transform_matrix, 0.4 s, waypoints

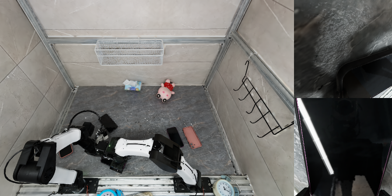R 109 82 25, -1 -2 -100, 94 -33 -1, 72. L 158 211 18, -20 -44 -88, -31 -82 48, 3. Camera -117 -57 888, 64 -1 -77, -1 -100 0
right matrix: 0.332 0.943 -0.011 0.109 0.943 -0.332 -0.016 0.082 -0.018 -0.005 -1.000 0.025; gripper: 0.072
left matrix: 0.932 -0.306 -0.196 0.158 -0.362 -0.821 -0.442 0.211 -0.025 0.483 -0.875 0.018; gripper: 0.003

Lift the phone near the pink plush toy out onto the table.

right matrix: 0.331 0.943 -0.018 0.107 0.941 -0.332 -0.062 0.072 -0.065 0.004 -0.998 0.007; gripper: 0.066
left matrix: 0.924 -0.341 -0.175 0.158 -0.382 -0.848 -0.367 0.217 -0.023 0.406 -0.914 -0.010; gripper: 0.000
